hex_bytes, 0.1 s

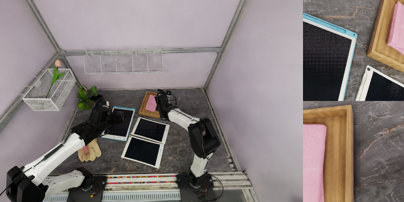R 84 745 578, 8 65 76, 96 16 -24, 53. L -223 664 437, 20 60 78, 94 -35 3, 90. Camera 880, -1 77 64, 100 1 0

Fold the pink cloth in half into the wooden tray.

80080080080080080066A800800800800800800000
